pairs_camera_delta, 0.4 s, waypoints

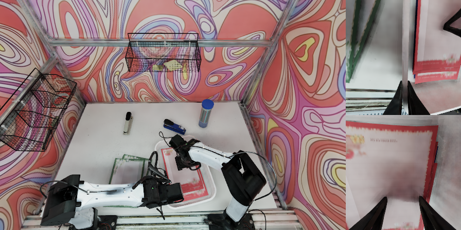R 75 260 887, 5 48 88, 96 -26 8, 65. L -42 362 759, 12 37 92, 95 -32 1, 9. Camera 883, 0 -64 -77

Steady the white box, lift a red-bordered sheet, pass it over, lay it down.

R: position x=+2 y=+4 z=+3 rotation rx=-0.4 ry=+0.9 rz=-0.2 grip=+2 | L: position x=-2 y=+1 z=-1 rotation rx=+0.0 ry=-0.3 rz=-0.4 grip=-9
